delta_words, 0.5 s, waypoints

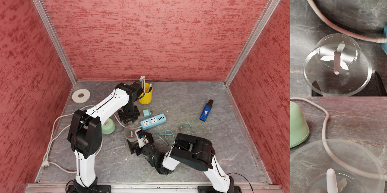R -40 841 400, -53 24 81, 83 -1 55, 95. L -72 753 442, 1 100 -4, 93 0 37, 30. Camera 885, 1 77 64, 100 -1 0

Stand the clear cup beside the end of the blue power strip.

R left 11 down 11 away 7 tipaway 2 tipleft 1 open 1 L right 0 close 1
